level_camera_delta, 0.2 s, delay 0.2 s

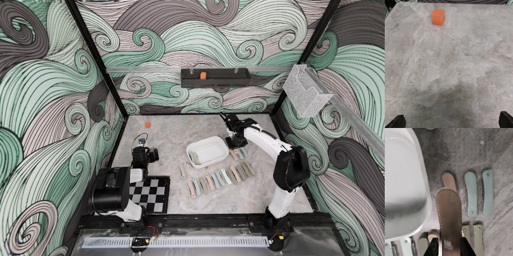R 232 752 493, 9 97 23, 97 -14 21, 22. L -278 813 502, -10 52 85, 99 -2 12, 93. Camera 876, -1 76 64, 100 1 0

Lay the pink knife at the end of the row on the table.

R551499525500490511478 L500500500500500500500
